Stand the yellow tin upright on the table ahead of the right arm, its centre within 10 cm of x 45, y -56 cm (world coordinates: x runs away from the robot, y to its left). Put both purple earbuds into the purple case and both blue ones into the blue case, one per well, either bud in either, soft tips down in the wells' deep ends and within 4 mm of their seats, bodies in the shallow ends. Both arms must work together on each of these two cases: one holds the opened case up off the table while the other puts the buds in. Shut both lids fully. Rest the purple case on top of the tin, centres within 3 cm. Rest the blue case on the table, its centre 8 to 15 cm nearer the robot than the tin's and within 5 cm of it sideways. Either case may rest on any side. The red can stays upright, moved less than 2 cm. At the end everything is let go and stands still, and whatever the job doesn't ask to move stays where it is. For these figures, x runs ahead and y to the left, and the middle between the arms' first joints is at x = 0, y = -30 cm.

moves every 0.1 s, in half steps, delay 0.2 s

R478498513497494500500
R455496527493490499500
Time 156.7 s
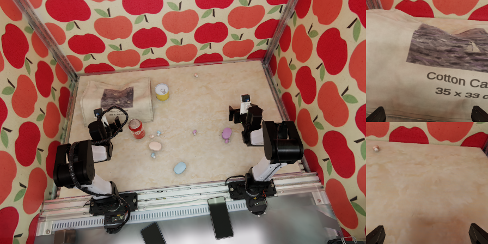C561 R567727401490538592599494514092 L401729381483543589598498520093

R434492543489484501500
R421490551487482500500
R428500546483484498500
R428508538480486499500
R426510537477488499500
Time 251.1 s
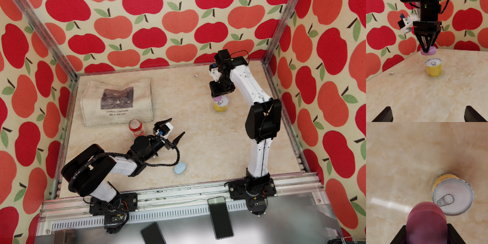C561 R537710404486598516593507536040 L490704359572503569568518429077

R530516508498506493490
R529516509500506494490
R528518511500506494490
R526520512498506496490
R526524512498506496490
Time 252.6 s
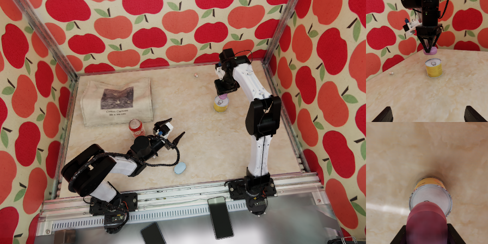C561 R545713409493598517595502530040 L490704359572503569568518429077

R501508496
R500504497
hold
hold
hold
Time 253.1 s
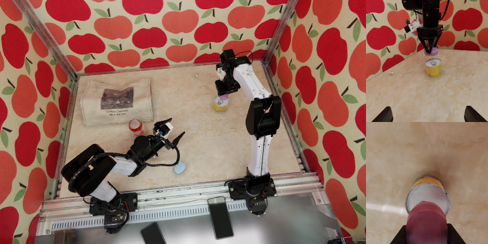C561 R546714409494598517596501529040 L490704359572503569568518429077

R500512500
R502524501
R502530501502500501490
R503526505
R502512507
R499504510506500502490
R498504509506498502490
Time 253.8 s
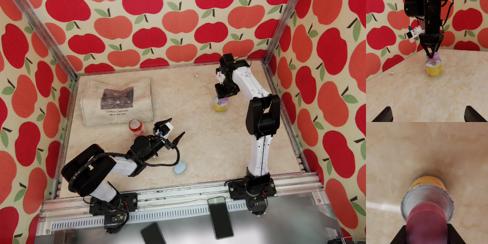C561 R546720407494599514596501529040 L490704359572503569568518429077

R498502506
R499506504
R499504504
R499506504
R500506503
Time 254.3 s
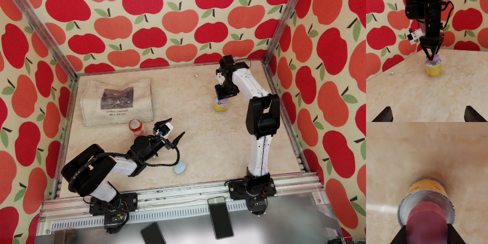C561 R546723408494599516596501529040 L490704359572503569568518429077

R499504502
hold
R500504497
R500504494
R500504494
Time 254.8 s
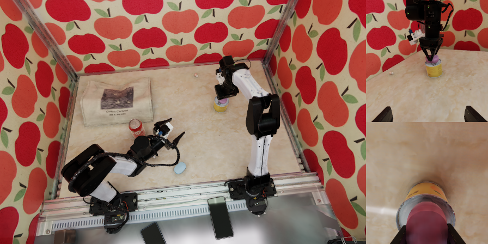C561 R546724409494598517596501529040 L490704359572503569568518429077

R501504496
R501504496
R501502496
R501502496
R501504496
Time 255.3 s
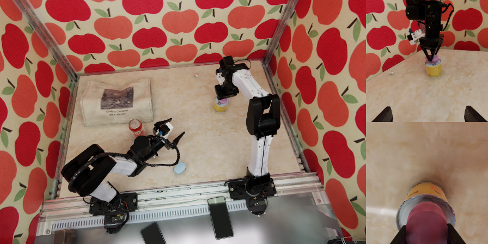C561 R546724409493598518596501529040 L490704359572503569568518429077

R501502496
R501502496
R501504496
R501502496497500500518
R501502496497500500518
R501500498499500502513
R496494505
R496492505
R495492506
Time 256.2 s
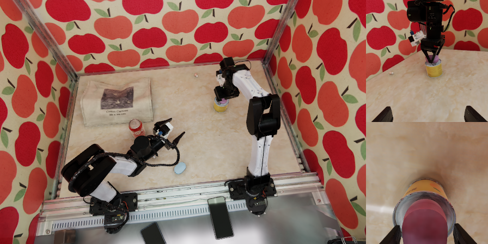C561 R547725408494598516596501529057 L490704359572503569568518429077

R495466506
R496440505
R488426492501492498500 L490496505500496500500
R483428474498484496500 L481492510503494500500
R472448444492470493500 L474488515504492498500
R461458426492458491500 L470486516506490500500
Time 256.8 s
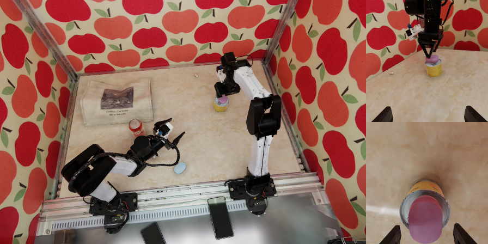C561 R547718409493598518595501530057 L490704359572503569568518429077

R453456417497450492500 L474482512507492498500
R454452413500446494500 L475478510508492499500
R458454414501446496500 L477480509508494499500
R461460416501446496500 L475480510508492499500
R460468415501446496500 L477482509508492499500
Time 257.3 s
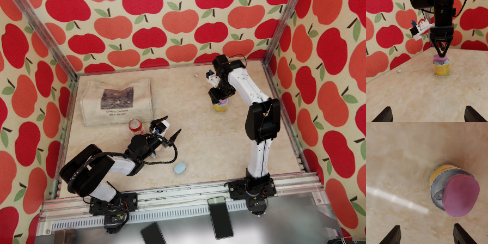C561 R538714397493599510584500554057 L485703362568502573571519433077

R458470414500446497500 L478482510508494499500
R460470412501446498500 L478480510508494499500
R461470413501446498500 L477480512508492499500
R462474412502446501500 L479478509510494501500
R461476413502446501500 L479478509509494502500
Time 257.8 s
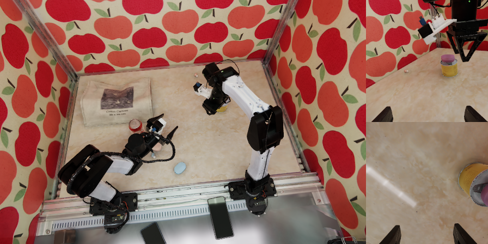C561 R530711382494600506562499579057 L481702365565500576574520436077

R462482412500446503500 L478480507509494502500
R460484412499446502500 L481482507509494502500
R462488412499446502500 L483488507506494502500
R461490413499446502500 L483488507506494502500
R464494413499446502500 L482486508506492502500
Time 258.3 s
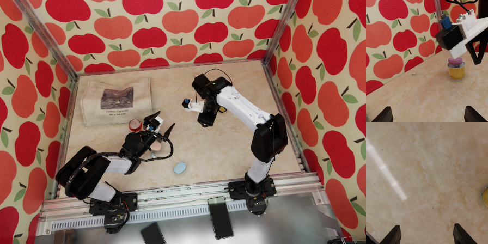C561 R521709367493600503531499595057 L478700367562498579577523440077

R464496416499446502500 L481484507506492502500
R466500417499448502500 L482484508506492502500
R463502420499448502500 L481488510503492503500
R460506423500448503500 L482492511503492503500
R458508426502448501500 L482492511502492501500
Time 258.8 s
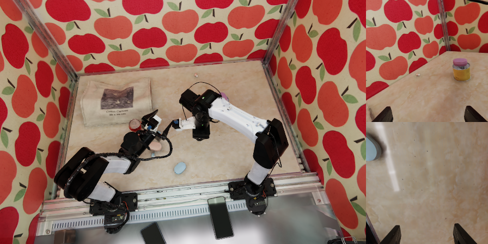C561 R513711351495600498497502600057 L476698368560496580578525443077

R458514429502448501500 L484492513502492501500
R457518431502448501500 L484492513502492501500
R457528434503448500500 L483492514500492500500
R454534437503450497500 L483494514498492499500
R467530458503464497500 L487494512
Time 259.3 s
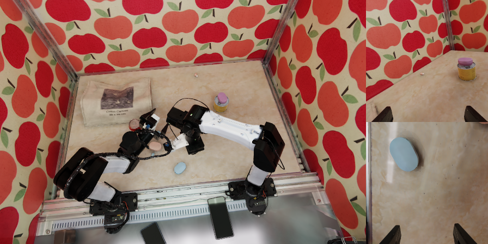C561 R504715336497600496463502593057 L474698369557496582580525446077

R472530468504470495500 L487494512
R475526473505474497500 L488494514497496497500
R477528472507476498500 L488496514497496497500
R478524473505478497500 L494496510
R484522481506482500500 L492496512497498495500
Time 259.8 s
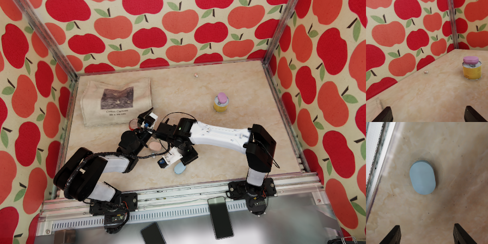C561 R496720327500600496443503582057 L471698371554497584582525448077

R488520490504486498500 L492498512497498495500
R491518489504488498500 L494498513495498493500
R492518491504490498500 L497500513497498495500
R494518489504490498500 L497498513497500495500
R494518489504490498500 L495498512497498495500
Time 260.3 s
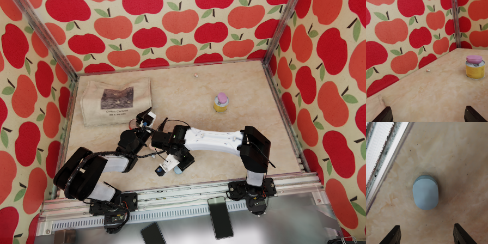C561 R493724323500600498435502576057 L469699372552497585583523449077

R495518488504490498500 L495492512498500493500
R498514490503494497500 L499492510500500494500
R502510494503496497500 L501492508
R504506498 L503490508
R504504498 L502488507
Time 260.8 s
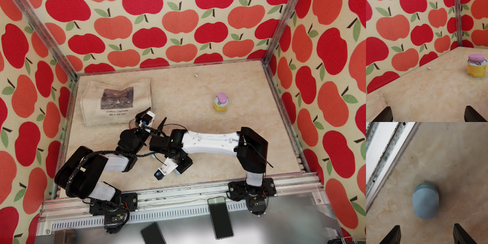C561 R491726322500600498432501573057 L468701373551499586584521450077

R504504498 L502488507
R504504498 L503488505
R504504498 L503490503
R504504498 L503494503
R503504497
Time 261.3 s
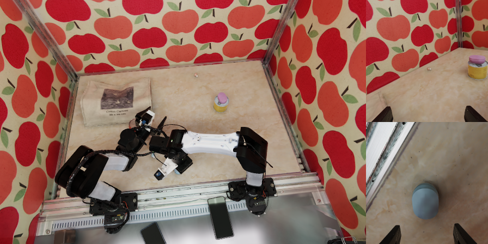C561 R491727322500600499431501573057 L468700374551498586584520450077

hold
hold
hold
hold
hold
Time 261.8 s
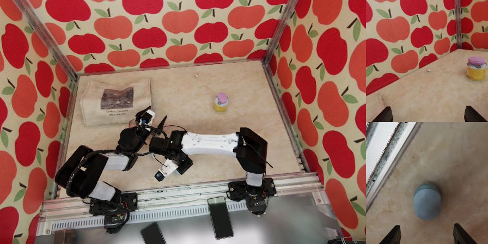C561 R492727321501600500431501572057 L468699374552497586584519450077

R502518501500498500500
R502532504502496501500
R503538505
R498534506
R491526508500496506500
R491518508500496506500
R491516508
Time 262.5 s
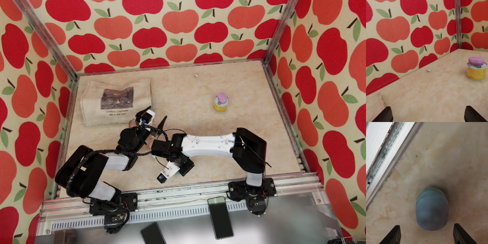C561 R493733321503600500429502571057 L468699374552497586584519450077

R493516505
R495514503
R497514503
R496514505
R496510505
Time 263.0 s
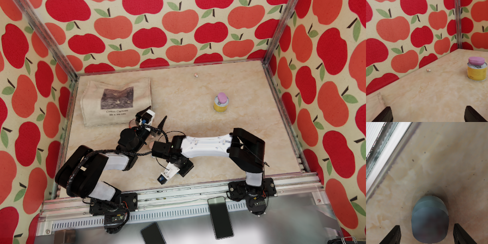C561 R493737321501600500428501569057 L468699374552497586584519450077

R496506505
R497500503
hold
hold
hold
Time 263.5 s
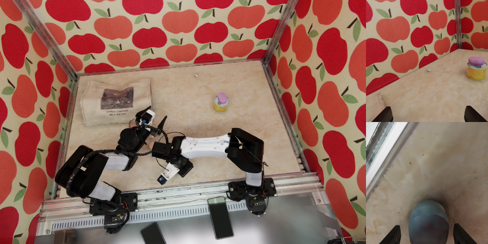C561 R492739321501600500428500569057 L468699374552497586584519450077

R499498502500502500494
R500498500500502500494
R500498500500502500488
R500498500500502500488
R500498500500502500488
R500498500500502500490
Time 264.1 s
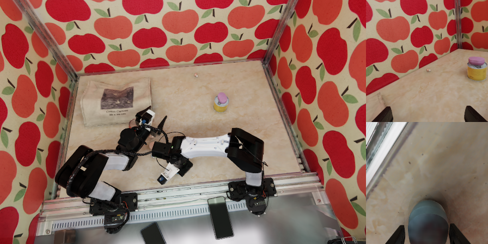C561 R492739322501600500428500569045 L468699374552497586584519450077

R500498500500500500492
R500498500500500500494
R500498500500500500494
R500474500500500500504
R500448500 L498500499
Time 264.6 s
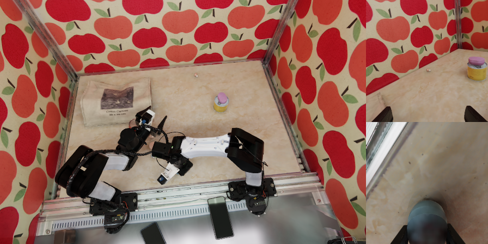C561 R492739322501600500428500569040 L468699374552497586584519450077

R501434498499498502500 L511496481494514500500
R503426497499494507500 L523490461490526502500
R513420491498486509500 L534484439486538504500
R520412483497480513500 L540484426482546503500
R520406480496474517500 L542502418474550506500
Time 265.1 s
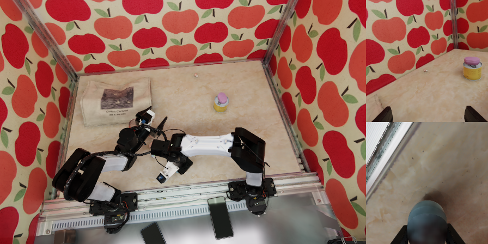C561 R493733322501600500427501569040 L470697372556498583581520445077

R521406479494470519500 L542516415469552508500
R521408476496466520500 L540516411467554508500
R521412476494466522500 L539510406467554508500
R518412476495464524500 L535506401465554507500
R515412476496466526500 L532504396465554507500
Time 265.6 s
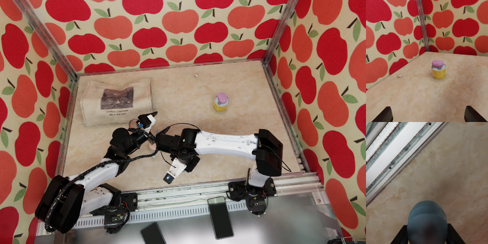C561 R497718319493600498419495558040 L476691358577504563562516423077

R511412475498466527500 L529506393465552507500
R508414475499466528500 L527506389464552508500
R506436481499472523500 L521510415469540508500
R504440483499474523500 L521508412471540506500
R502438483499472523500 L522506408471542506500
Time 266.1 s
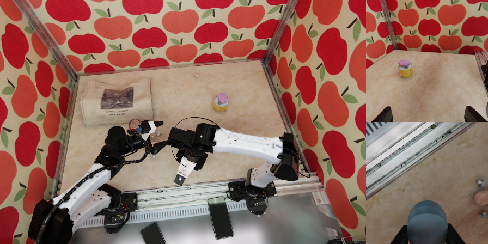C561 R500704316480598495411484543040 L481686342592512538538507408077

R497444485500478521500 L517504419475536505500
R496436483499476526500 L517494417476536503500
R497438485501476527500 L517496417476536503500
R496442486500478524500 L517496419478534504500
R496442486500480524500 L514494425480532504500
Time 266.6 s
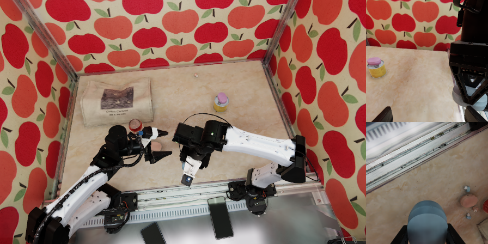C561 R501697314472596492408476532040 L484685330597517517518496402077

R493446486502480523500 L511496435480526504500
R495450488502482523500 L511498441483524504500
R495454488501484520500 L508498448485520503500
R495458490501486520500 L507496456487518502500
R495458490501488520500 L506496463489514501500
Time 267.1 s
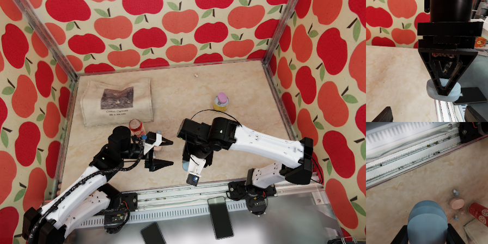C561 R502691313466593489408469524040 L487684319598520501503488401077

R495458490501488520500 L508496467490514502500
R492456491501488520500 L509498468492512501500
R492454491501486520500 L508498470492512501500
R494458492503488518500 L508498472492510501500
R497464492501490517500 L504498480493506502500
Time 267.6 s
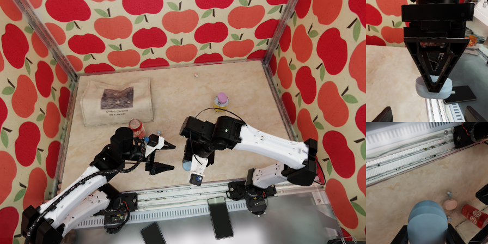C561 R502688312462592488409464519040 L489684316598520494497485401077

R497470492501492514500 L503498484494506500500
R495472493501494514500 L500498487
R495474493501494511500 L499498489
R495474493501494511500 L499498489
R495476493501496511500 L499498489
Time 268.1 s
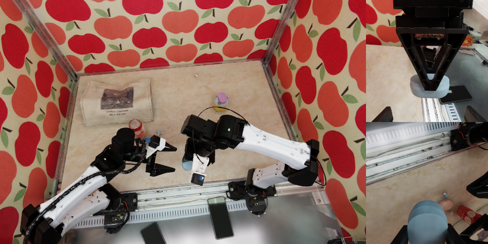C561 R501685312459590487409461516040 L490684314598520491495483402077

R497486495501498508500 L499498489
R497494497 L501498490
R494500500 L499498492
R493502502 L500498494
R493502502
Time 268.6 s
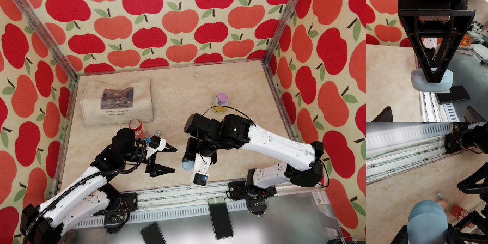C561 R502682311455588487411457514040 L490684313597520490494482402077

R496504502
R497504503
R499504502
R500506500
R500506500
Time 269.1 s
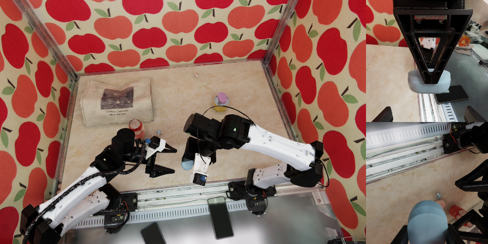C561 R501682311454588487412456514040 L490684312597520489493481402077

R500504500
R500506500
R500504500 L517500499502500501500
R502504501 L532502496500502503500
L540502500
L536502510503496503500
L529500515506492500500
L527496515507492498500
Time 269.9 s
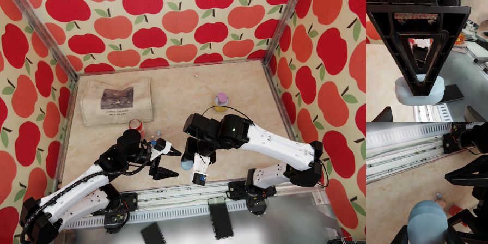C561 R501682311454588487411456514040 L494685309596522484488479403077

L522498517505490497500
L521498515505492497500
L521498515505492497500
L522500514504492498500
L519500514504492498500
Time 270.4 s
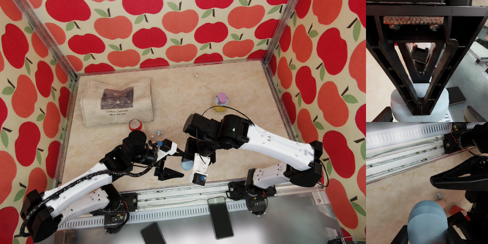C561 R501682311454588487411456514040 L498685309596522484489480403077

L514498515504492498500
L507496517505492497500
L505494515505494497500
L504496514505494497500
L504496514504494498500
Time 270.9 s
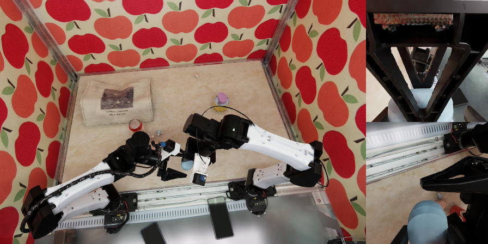C561 R501682311454588487411456514040 L500686309596523485490480403077

L504498511504494498500
L502498510
L500498506
hold
hold
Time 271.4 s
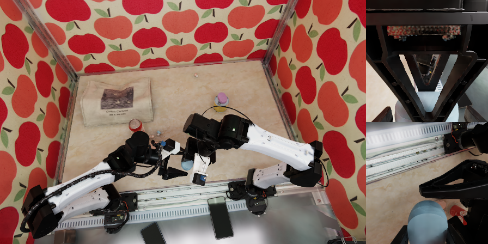C561 R501682311454588487411456514040 L501685311597522488492482402077

hold
L500504500
L498506499
L498506499
L498506499
L498508499
L498508499
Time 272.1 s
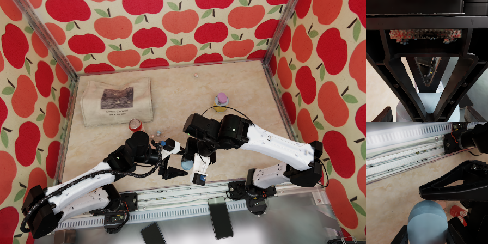C561 R501682311454588487411456514040 L501685311597522489492483402077

L500508497
L500508497
L498508499
L498508499
L498508499
L498508499
L498506499
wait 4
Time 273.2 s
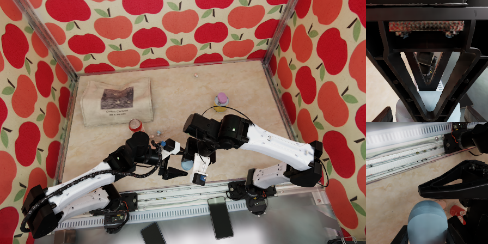C561 R501682311454588487411456514040 L501686311597522489492482402077

L500500500500500500468
L500500500500502500468
L500500500500500500482
L500500497498502499486
L500500497497502500486
L500500497498502499486
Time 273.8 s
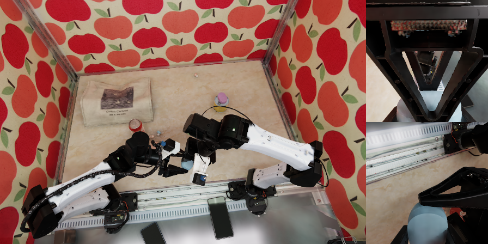C561 R501682311454588487411456514040 L501686311597522489493482402060

R503488503503500508500 L503490500501500493490
R505474507505500515500 L503478503502498486490
R508452509512500529500 L503460508507494474490
R508432512516500540500 L504442511509490465490
R502420513518498550500 L498428511511488459490
R499412510518496553500 L494422510512488455490
R492410506516496551500 L487420509511488454490
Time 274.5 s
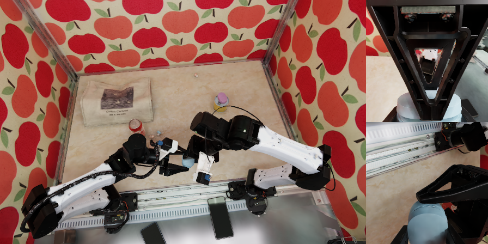C561 R502677312444582492418445513040 L502681312599510492494487401060

R486408504516494551500 L482416506511488451490
R480404501515492553500 L475414505512488450490
R474400499515490556500 L469408502512486447490
R469402497515488556500 L466408500513488448490
R467406495514488551500 L462412499512488450490
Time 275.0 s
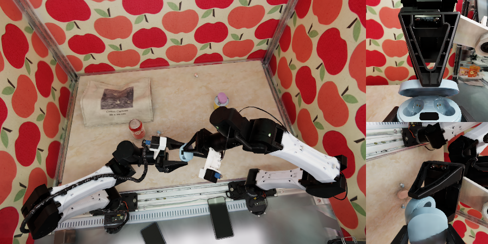C561 R501662314422563498437422505040 L500668314599483499498495400060

R467416495512488547500 L463420497511490454490
R466424494510488540500 L464426496510490458490
R473442495508490531500 L474444496508494470490
R480456496504492522500 L481458497504496480490
R487470497503494515500 L489470498502498486490
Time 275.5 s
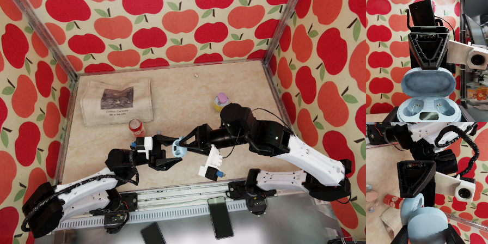C561 R496650313410543497458410498040 L495658314592460503504502400060

R490480496504494511500 L491478498501498490490
R491484498502496510500 L494482498499500492490
R491486498502496507500 L494484498500500494490
R494490498500496506500 L496488499
R496494499 L498492499
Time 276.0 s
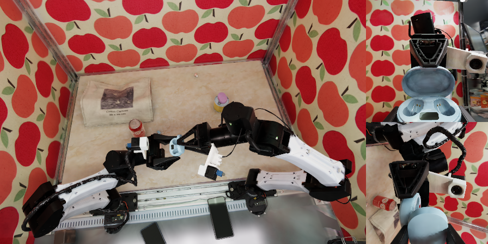C561 R495647313407537496463407496040 L494655314589455503506504400060

R496494499 L498494499
R497496497 L500496497
R497498497 L501496498
hold
hold
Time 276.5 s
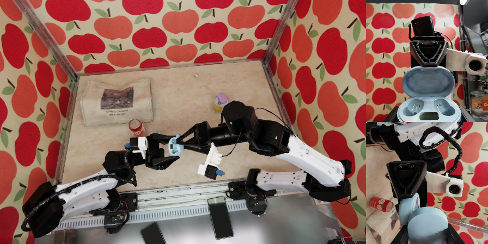C561 R495646313406535495465406495040 L493653314588453504506504400060

hold
R500500500500500500515
R500498500502500501515
R502498501500500500510
R503498503 L499498504
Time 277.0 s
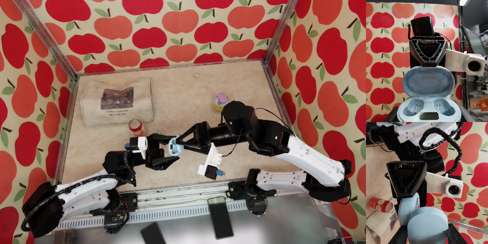C561 R494646313407535495465406495049 L493653313588453503505502400060

L499500504
L499500504
R523490501 L499500504
R544484501 L499500504
R554482507494506498500 L492496493505496497490
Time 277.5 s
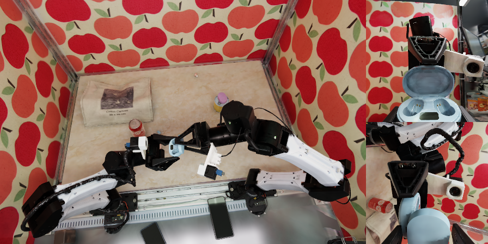C561 R494646313407535494465406495054 L493653313589454502504501400060

R557482504490508496500 L486494485508498494490
R541496511480512493500 L479490479511498491490
R527514521468518485500 L476492479509496489490
R513526527459524483494 L477496478508498491490
R509524529455526482494 L480504480505498491490
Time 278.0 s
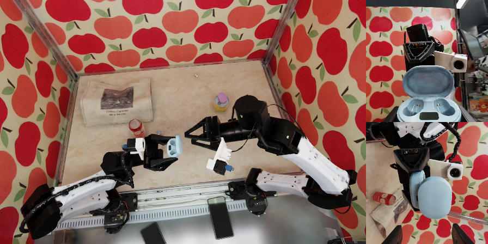C561 R502643317406535499465406501054 L492650311587451501505506400060

R504528532452530482495 L482506487504496493490
R501530535450532481500 L484508488501496493490
R500532534452532482500 L484504491501496493490
R500532537452534482500 L484504491501496493490
R500532540455536482500 L487504494500496494490
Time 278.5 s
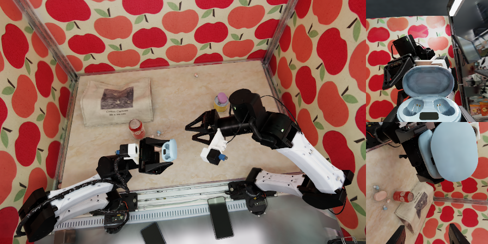C561 R501648324410544503458414529047 L488648307584447498505511401060

R499530538455538482500 L487506494498496496490
R493534539456538480495 L488506495498496496490
R490538539455540479495 L491508498497496497490
R487542539456540478500 L496512502496496499490
R486546538459540477500 L496510502494496498490
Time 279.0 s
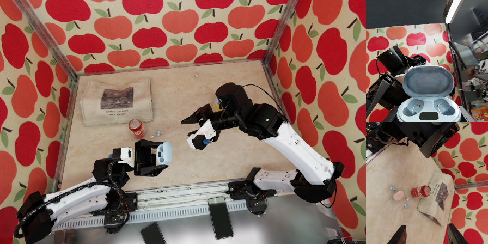C561 R498655331417555505458430558043 L485644304581442496506515401060

R481550534460540476500 L497508503496496499490
R478554534460540476500 L497506503496496499490
R469560529461540474494 L498502506496494499490
R465566525463540473494 L498498506496496499490
R462572520465538470494 L498492506496496499490
